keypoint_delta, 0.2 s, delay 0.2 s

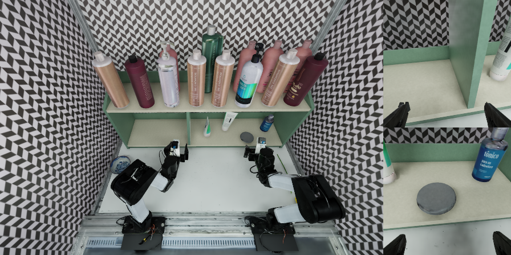R 361 789 487, 12 37 92, 99 -6 -10, 94. L -83 761 487, 14 10 98, 99 2 -14, 87. Camera 899, -1 78 63, 100 1 0

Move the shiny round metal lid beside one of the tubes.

R501494517487533478488538489 L563492507504483494521488502
